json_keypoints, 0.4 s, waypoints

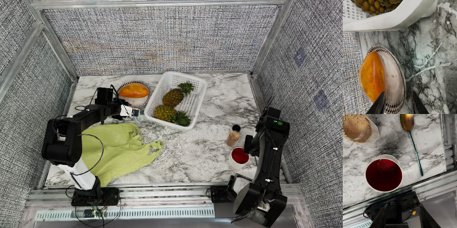R 129 -374 170, 4 -8 -100, -35 -93 7, 44. L 423 184 101, 54 -44 -72, -73 17 -66, 35. Camera -183 -37 961, 55 0 -84, -2 -100 -1
{"right": {"points": [125.0, -364.4, 289.5, 140.5, -344.7, 167.9, 118.0, -404.0, 172.1]}, "left": {"points": [358.9, 237.4, 186.9, 403.4, 188.9, 83.0, 443.5, 179.3, 119.0]}}

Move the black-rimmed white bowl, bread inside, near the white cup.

{"right": {"points": [125.3, -365.2, 289.6, 140.6, -344.3, 168.1, 117.9, -404.4, 172.0]}, "left": {"points": [390.7, 265.5, 168.7, 436.8, 244.3, 56.6, 476.3, 226.6, 89.4]}}
